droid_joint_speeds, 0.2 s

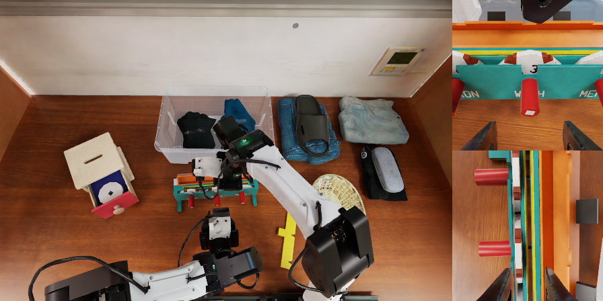R joints 31 108 92 -61 -17 -62, 324 4 145, 2 36 -93, 100 7 5, 20. L joints -73 96 40 -5 -64 -60, 237 3 95, 91 8 -40, 9 -100 1, 45. Camera 60 -15 820, 47 -1 -88, 0 -100 1

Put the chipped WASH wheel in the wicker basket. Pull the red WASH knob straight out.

[0.00, -0.01, -0.03, 0.04, -0.01, 0.02, 0.80, 0.00, 0.01, 0.04, -0.11, 0.00, -0.04, 0.52]
